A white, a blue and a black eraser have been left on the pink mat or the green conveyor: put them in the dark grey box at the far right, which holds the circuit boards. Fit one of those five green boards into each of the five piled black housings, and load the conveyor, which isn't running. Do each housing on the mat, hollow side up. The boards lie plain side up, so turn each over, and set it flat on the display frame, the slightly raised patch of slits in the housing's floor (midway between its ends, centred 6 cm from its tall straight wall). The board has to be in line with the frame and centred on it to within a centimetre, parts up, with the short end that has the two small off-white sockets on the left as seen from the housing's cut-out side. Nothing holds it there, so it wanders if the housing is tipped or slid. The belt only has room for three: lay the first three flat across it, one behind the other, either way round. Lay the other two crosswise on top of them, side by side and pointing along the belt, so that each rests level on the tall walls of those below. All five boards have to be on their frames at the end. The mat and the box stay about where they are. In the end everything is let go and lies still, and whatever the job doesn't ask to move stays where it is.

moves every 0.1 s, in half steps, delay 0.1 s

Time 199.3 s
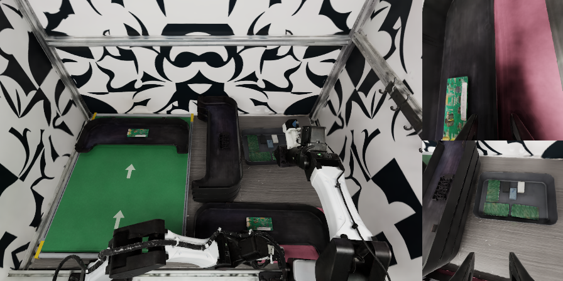C553 R563677372483574565598509515037 L546725308559571538497550413033

hold
hold
hold
L500500498498498500468
L500500498498498500468
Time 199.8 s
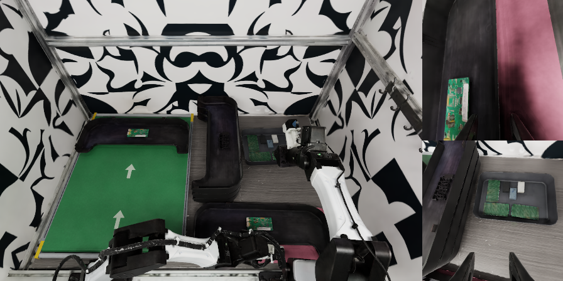C553 R563677372483574565598509515037 L546725308560571538497550413023

L500500498498500500488
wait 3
L498494502
L498490502
L498478500
L498468500
L498458502
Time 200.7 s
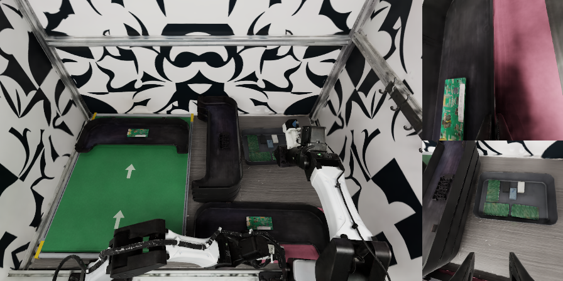C553 R563677372483574565598509515037 L546725308559571537497548412004

L498448502
L498446502
L498444500
L498448500
L498450500503500496497
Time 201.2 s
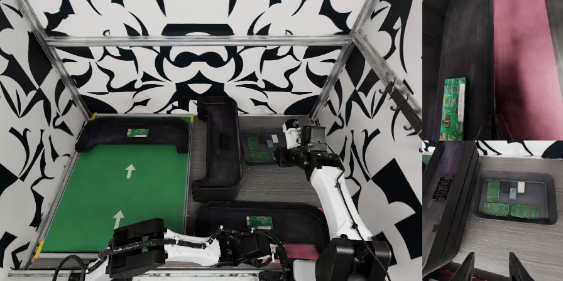C553 R563677372483574565598509515037 L546724308558573537496547412004

L500452502505500493497
L500452502505500493497
L500452502505500493497
L500452502505500493497
L503456504505500493497
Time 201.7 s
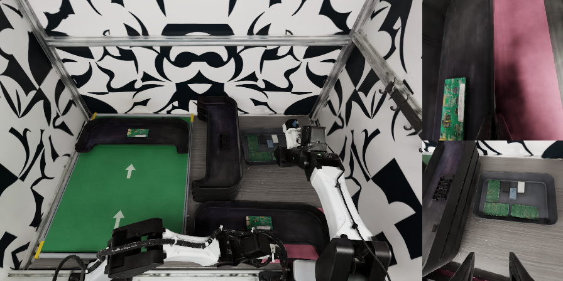C553 R563677372483574565598509515037 L545723308557574536496547412004

L507462505505500491497
L511472507505500491497
L509482505505500493497
L509490505503500494497
L507492505503498494497
